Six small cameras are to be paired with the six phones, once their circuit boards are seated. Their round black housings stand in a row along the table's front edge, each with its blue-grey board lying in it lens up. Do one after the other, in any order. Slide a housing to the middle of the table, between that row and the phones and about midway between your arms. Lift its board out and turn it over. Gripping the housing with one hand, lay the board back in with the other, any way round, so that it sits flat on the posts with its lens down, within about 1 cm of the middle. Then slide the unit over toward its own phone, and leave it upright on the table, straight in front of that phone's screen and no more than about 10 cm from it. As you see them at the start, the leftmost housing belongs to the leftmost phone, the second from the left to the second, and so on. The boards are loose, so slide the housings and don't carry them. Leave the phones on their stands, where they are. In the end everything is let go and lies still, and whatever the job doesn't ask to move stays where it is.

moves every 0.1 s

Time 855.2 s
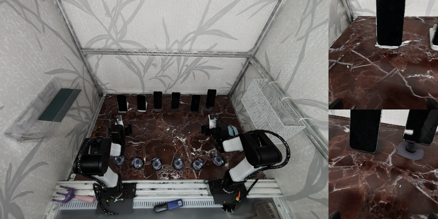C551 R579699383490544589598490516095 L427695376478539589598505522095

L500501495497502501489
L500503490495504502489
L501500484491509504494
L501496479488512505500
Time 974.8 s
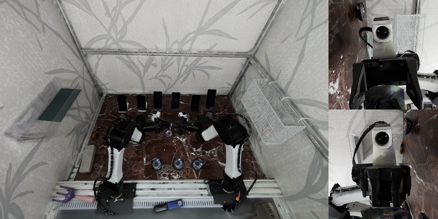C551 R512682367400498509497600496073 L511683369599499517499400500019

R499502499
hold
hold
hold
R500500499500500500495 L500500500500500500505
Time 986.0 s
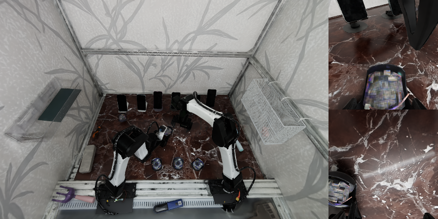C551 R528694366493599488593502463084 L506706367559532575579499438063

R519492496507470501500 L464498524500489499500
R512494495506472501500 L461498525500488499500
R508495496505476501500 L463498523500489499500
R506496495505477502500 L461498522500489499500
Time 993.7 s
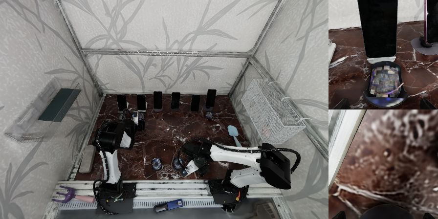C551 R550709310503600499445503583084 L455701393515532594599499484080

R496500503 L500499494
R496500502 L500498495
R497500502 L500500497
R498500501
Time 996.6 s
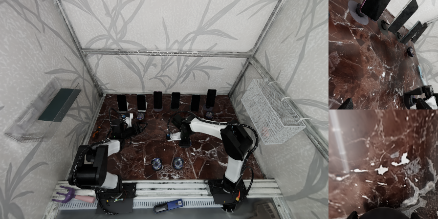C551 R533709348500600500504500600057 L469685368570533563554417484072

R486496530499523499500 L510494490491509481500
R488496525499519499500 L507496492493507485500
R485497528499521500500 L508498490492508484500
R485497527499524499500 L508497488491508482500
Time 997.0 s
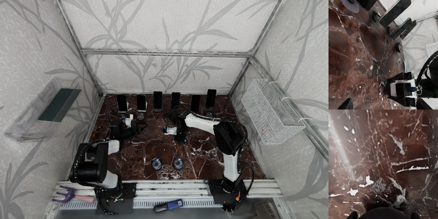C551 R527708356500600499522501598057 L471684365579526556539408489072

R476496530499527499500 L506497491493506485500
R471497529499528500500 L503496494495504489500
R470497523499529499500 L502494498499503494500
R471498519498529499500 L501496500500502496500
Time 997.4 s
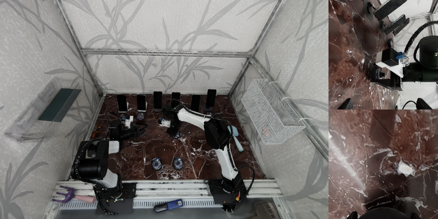C551 R516709367498600500547501588057 L472684363583521552528404494072

R473499513497526498500
R477499510497524498500
R487499506497519498500
R493498503498515498500
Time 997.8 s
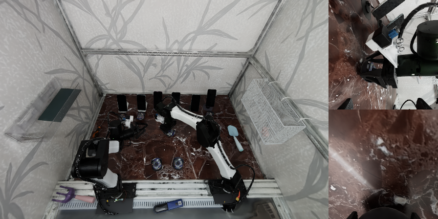C551 R508709371498600500564501577057 L472683363584520551527404494072

R499499499498509498500
R500500499499505499500
R500492499501503500528
R499484501502502501528
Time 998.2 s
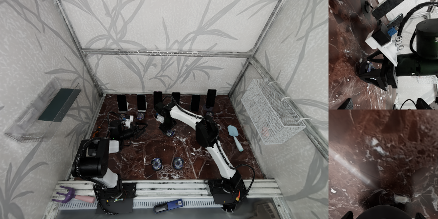C551 R508709371499600499569502573075 L472683363584519551526404493072

R499482501502501502518
R500480502503500502500
R499476503505500505500
R499472503507500507500
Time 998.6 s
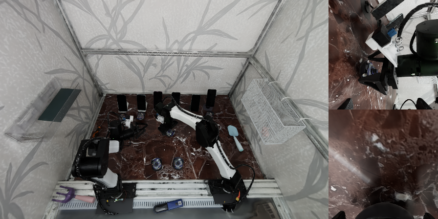C551 R509709370500600498569502572084 L472683363584519551526404493072

R499469501511500511500
R497466504515500516500
R496469505519499520500
R492472510522498523500
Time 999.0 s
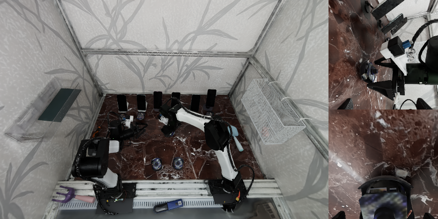C551 R512705366493600504569502572084 L472683363584519551526404493072

R490478512523498524482
R487482516523498524482
R485482518520498519490
R483484519515498515500
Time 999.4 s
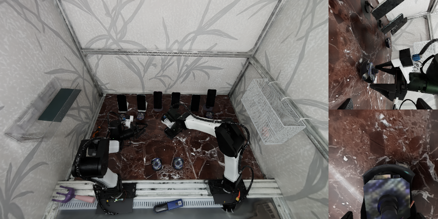C551 R514705364478596518568501573067 L472683363584519551526404493072

R485487518512499512500
R490491513509499509500
R494492509507499507500
R493487510507499507500
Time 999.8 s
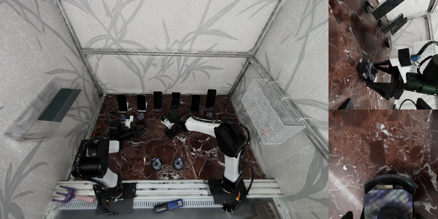C551 R512707365473594523568501574067 L472683363584519551526404493072

R493485510507499506500
R494484509506499505500
R495483508505499505500
R496484508505499505500
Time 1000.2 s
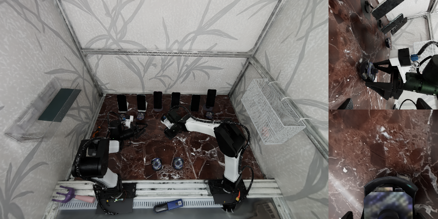C551 R511707366472593524567501574067 L472683363584519551526404493072

R496484508505499505500
R496485507505500504500
R498489506504500503500
R500495504
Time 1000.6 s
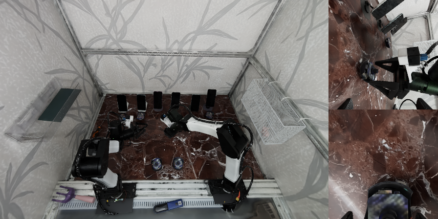C551 R510703367468590528567501575067 L472683363584519551526404493072

R501500502
R502502501
R501502500
hold
R501502500
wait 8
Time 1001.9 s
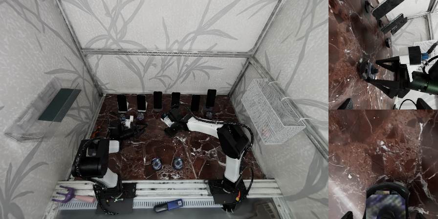C551 R510702368467590529567501574067 L472683363584519551526404493072

R500501500499500499460
R500501500499500499460
R500501500499500499460
R500501499499500500481
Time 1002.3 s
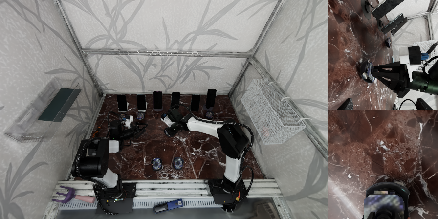C551 R510703368468590528567501574019 L472683363584519551526404493072

R500501500499500500490
R500501500500500500491
R500501500500500500491
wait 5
R500497500498502502490
R501494500496503503490
R500485500493504508490
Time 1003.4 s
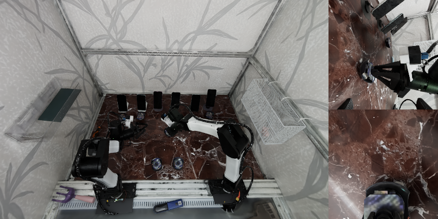C551 R510702368467590527567503574019 L472683363584519551526404493072

R499476501491505512490
R498475499489505517490
R496473497488505522490
R495471495488505525490
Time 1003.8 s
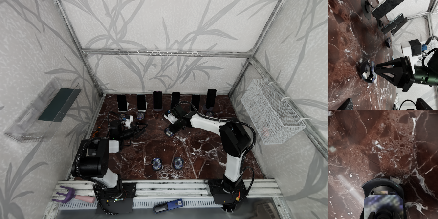C551 R513700369458589519571519568019 L472683363584519551526404493072

R495470494487505527490
R494471494487505528490
R493471495487505529490
R493470495487504529490
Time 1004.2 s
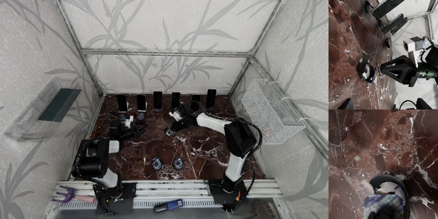C551 R515697369441580511570544556019 L472683363584519551526404493072

R493468495487504529490
R492466496488504530490
R492466495488504530490
R491470495487504530490 L503495503502501501500
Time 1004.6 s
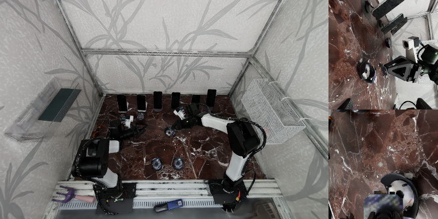C551 R516694369426567506563565544019 L472683363584519551526404493072

R491473496487503530490 L505490506504502501500
R490477497487503530490 L511491506503504499500
R490481498487504529490 L516494504502505497500
R490482498487504528490 L529499502499510494500
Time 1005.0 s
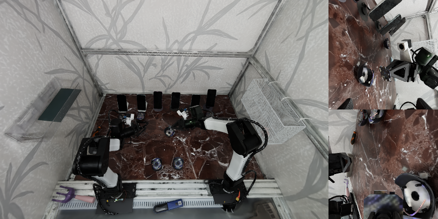C551 R515691368411546504545586525019 L474683365585518550526404492072

R490483498487503528490 L540498503497514491500
R492484499491502522490 L535493503499512491500
R493482500493501521490 L537489502500514489500
R493480500494502521490 L540488500500515488500
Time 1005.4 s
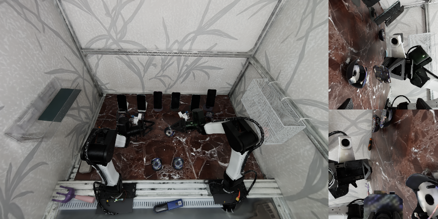C551 R514690368404528505529595511019 L485684368591514539517402494072

R494483499495501520490 L540489501500515489500
R496485499494502520490 L544489498499516488500
R497483500495503519490 L540487498499515488500
R498481501496503518490 L537489498499514489500
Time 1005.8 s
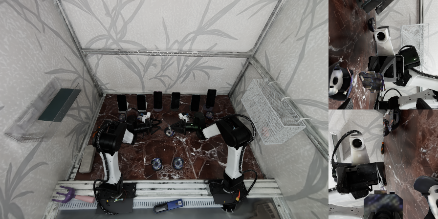C551 R513691369401514508514599499019 L497685370596505526507400496072

R499477499500502515490 L532489498500511491500
R499474498503500513490 L526489498500507493500
R499475496505499511490 L521490499501505495500
R499480495505499508490 L518493499500503496500
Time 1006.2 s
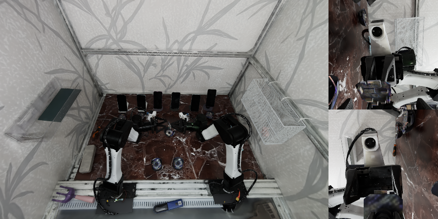C551 R513686370401504510503600498019 L504683370598500520501400496072

R500487495504499506490 L513496500500502497500
R500491494503499504490 L512499498
R500494495503499503490 L511500497499501499500
R500497495502499502490 L512501496
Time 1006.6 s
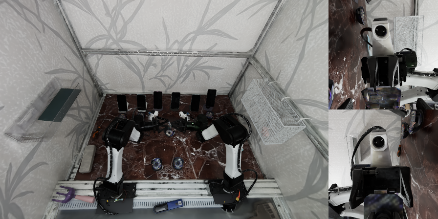C551 R513683370400499510499600500019 L508683370598498518499400497072

R500498495 L513501496498501499500
R500499495 L511502497
R500500495 L508502498
R499499497 L506501499
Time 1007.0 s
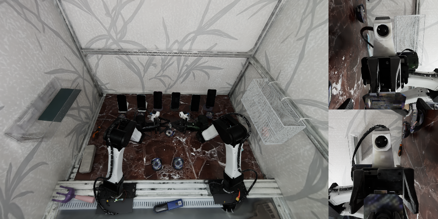C551 R513683369400498510498600501019 L510683370598499518499400498072

R499499498 L505500499
L505499498
L505500498
L505500497
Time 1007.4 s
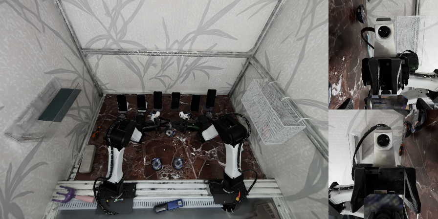C551 R513682369400498509498600502019 L510684370598499518499400499072

L504499498
L502499499
hold
hold
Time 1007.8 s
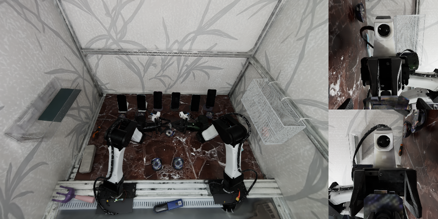C551 R513682369400498509498600502019 L511683370598498517498400499072

hold
hold
R500501500500500500505 L500500500500501500495
L500500500500501501495
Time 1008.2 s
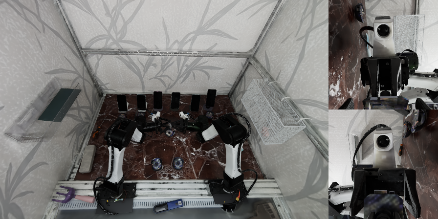C551 R513682369400498509498600502019 L511683370598498517498400498069

L500500500500501501490
L499501499500501501490
L499501499500501501490
L499500499500500500490
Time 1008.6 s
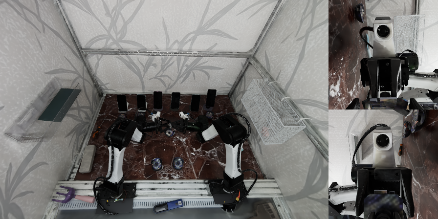C551 R513683369400498509498600502019 L511683370598498517498400498056

L500500499500500500490
L500499499500500500490
L499499499500500500490
L499500499500500500490
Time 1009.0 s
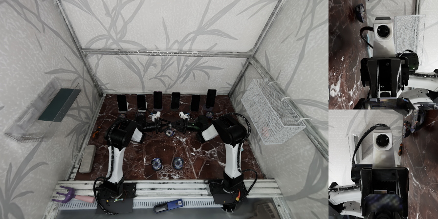C551 R513683369400498509498600502019 L511683370598498517499400498043

L500499499500500500490
L500499499500500500495
L500499499500500500495
L499499499500500500495
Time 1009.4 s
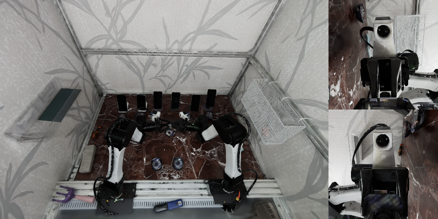C551 R513683369400498509498600502019 L511683370598498517499400498043

L500499499500500500505
R500499498500499500514 L498500497
R501499496500497500509 L496500495
R503499498500498500505 L494500495
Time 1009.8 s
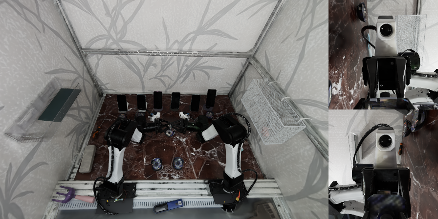C551 R513683368400498508498600502029 L511684369598499517499400500043

R506499499 L495497495
R510495501503499499500 L491494496501500502500
R515492503507501498500 L487493496501499504500
R515494503512504494540 L490490502499497509500
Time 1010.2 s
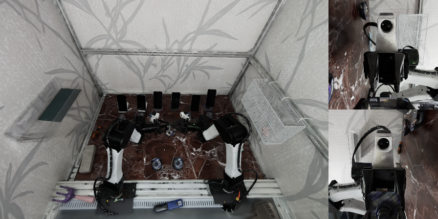C551 R515683368400498507499600503028 L509684368598501517501400501043

R513496501516506490540 L496491508497496513500
R506497495521506487540 L501499507492495517500
R501501491523505485528 L503508507488494521500
R501507491523506483519 L502515506484493523500
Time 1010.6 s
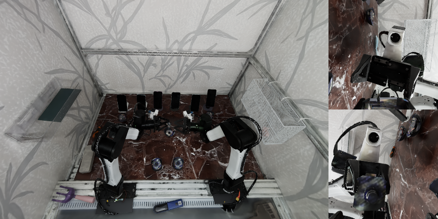C551 R518682367401506512508598520089 L508679370597513521513401502043

R502511491524506483505 L501520503481493525500
R504511492524507482500 L498520502481492525500
R506511493524507482500 L496519501481492526500
R506509494525507482500 L495523500481492526500
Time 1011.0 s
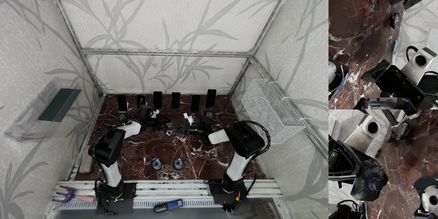C551 R519686363404518520524588540094 L509682371590538523534408519043

R506507494525507482500 L495526500480492526500
R506508495525507482500 L494525499480492526500
R506507496525507482500 L493525498479491526500
R504507499527508483500 L492526497478491527500
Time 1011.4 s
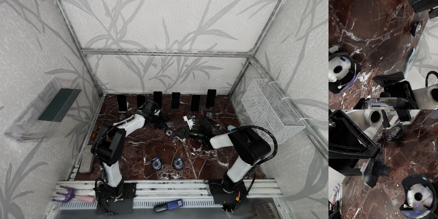C551 R519689360408527530540572557094 L510684372577560521551421534043

R502507502527508484500 L491525496477490527500
R499511505527508483500 L490525495477490528500
R498511508527508483500 L489525493477490528500
R497513510528508483500 L490529491477490528500
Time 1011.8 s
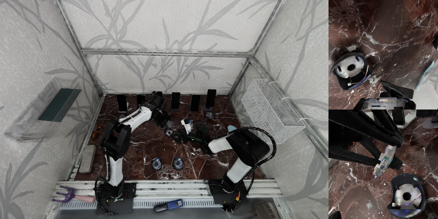C551 R518694359416534542554546570094 L510687374558580514566444550043

R498516509527509483500 L490531488477490529500
R498515510527509484500 L491534486478490529500
R497510511528509485500 L491534485478490529500
R493502517527509488500 L490532484479490528500
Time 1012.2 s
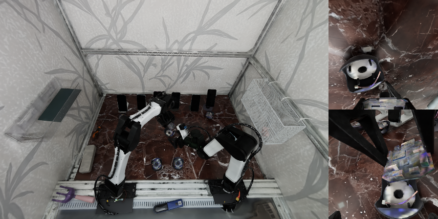C551 R516702359424537553562520576094 L513694374538592503573468561043

R491497521525508491500 L488529485480490527500
R493491520520507495500 L486523485484491522500
R494490520515506498495 L485517485487493517500
R496493517511505500495 L484512485490494514500
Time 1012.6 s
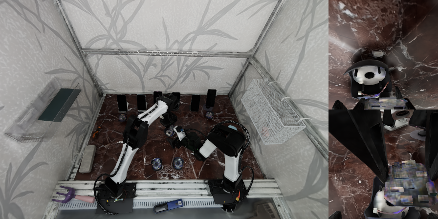C551 R514705362429534561566504575092 L513698373525597495573485567043

R496498514507504500492 L488509489492495511500
R496501511505503500494 L491510491493496510500
R496497509504502501500 L492511491493497509500
R496496507504502501500 L492512491493497508500
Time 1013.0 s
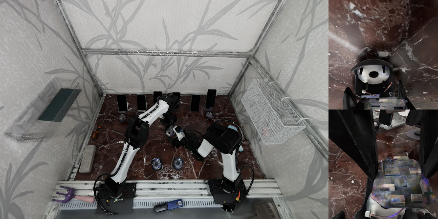C551 R514707364431533564568501573085 L512698372520598493572490569043

R497498506503502500500 L492511491494497507500
R498500505502502500500 L492510492495497506500
R498501505 L493508494496498505500
R497498504 L496505496497499504500
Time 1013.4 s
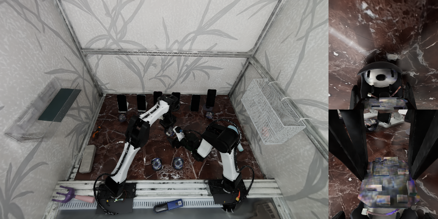C551 R515709365432534565569500573085 L510700371517598490571495570043

R497496504 L498503497
R496494505503501501500
R496494505
R496494504
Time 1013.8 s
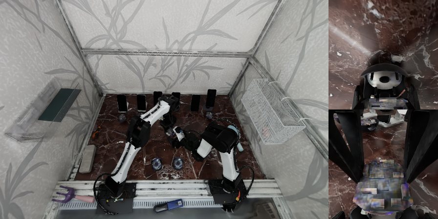C551 R515709365432534565569500572085 L510701370514598488571499571043

R496494504
R497495503
R498497502
R500498501
